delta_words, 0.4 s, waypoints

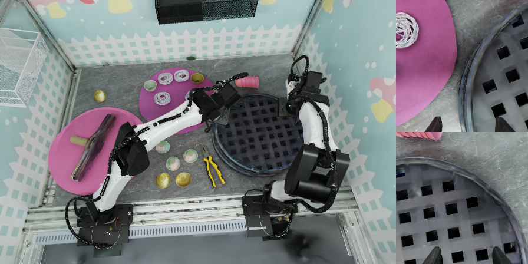R 321 758 491, 1 87 50, 100 0 -2, 51. L 55 774 477, 13 87 48, 97 -1 -24, 51. Camera 899, -2 89 46, 100 2 0

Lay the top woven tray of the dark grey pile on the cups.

R right 65 down 20 near 80 tipnear 1 cw 9 close 1 L left 4 down 4 tipnear 1 ccw 1 tipleft 2 close 1
